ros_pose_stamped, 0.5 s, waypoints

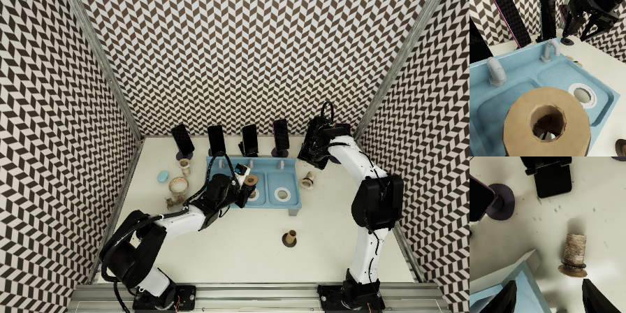R 468 -232 137, 34 2 -94, -44 -88 -17, 61. L 340 17 153, 60 -71 -38, -70 -69 17, 27. Camera -117 67 892, 63 1 -78, 0 -100 -1
right_pose: {position: {x: 0.4676, y: -0.2316, z: 0.1372}, orientation: {x: -0.955, y: 0.241, z: -0.164, w: 0.049}}
right_gripper: {position: 0.0614}
left_pose: {position: {x: 0.3403, y: 0.0169, z: 0.1526}, orientation: {x: 0.782, y: -0.277, z: 0.483, w: 0.281}}
left_gripper: {position: 0.0273}

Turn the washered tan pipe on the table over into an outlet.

right_pose: {position: {x: 0.4582, y: -0.2574, z: 0.0928}, orientation: {x: -0.958, y: 0.276, z: -0.073, w: -0.012}}
right_gripper: {position: 0.0623}
left_pose: {position: {x: 0.3459, y: 0.0131, z: 0.1407}, orientation: {x: 0.749, y: -0.319, z: 0.530, w: 0.239}}
left_gripper: {position: 0.0097}
